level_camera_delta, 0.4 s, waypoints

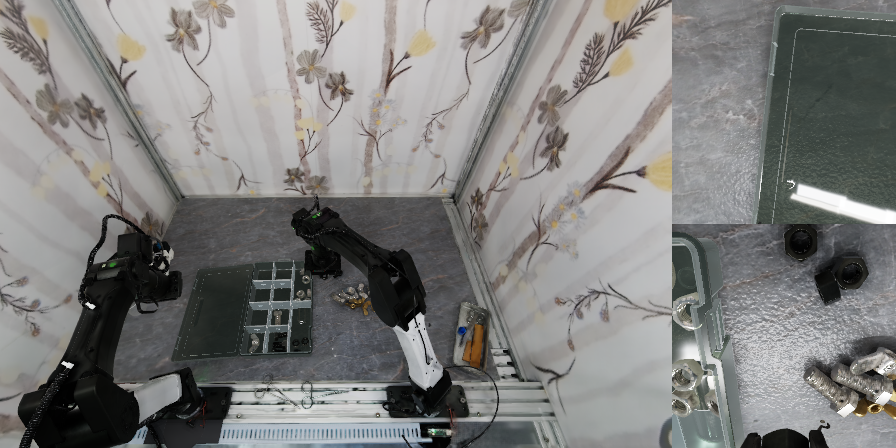R -39 783 450, 1 100 0, 100 -1 2, 21. L -441 725 366, -5 95 32, 99 0 16, 20. Camera 887, 0 77 64, 100 0 0

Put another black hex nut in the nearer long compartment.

R439499337493498502479 L500500500500500500499
